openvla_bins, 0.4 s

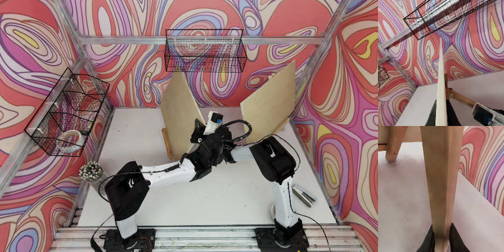R 74 41 1025, -57 -34 74, 60 -79 10, 19. L 38 -17 765, -28 -73 62, 87 8 49, 8. Camera 879, -1 -64 -77

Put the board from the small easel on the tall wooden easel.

128 128 128 127 127 127 0 120 126 115 124 128 126 0
